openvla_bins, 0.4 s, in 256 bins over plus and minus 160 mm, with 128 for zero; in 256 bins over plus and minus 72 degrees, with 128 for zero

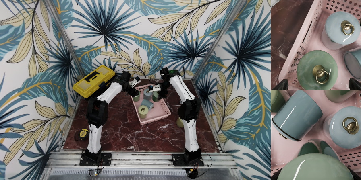R 181 35 918, -30 57 76, -12 -82 57, 79. L -8 7 946, 47 23 85, 63 59 -51, 88. Camera 880, 2 -62 -79

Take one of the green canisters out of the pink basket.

177 128 93 122 160 172 107 128 126 134 128 129 129 254
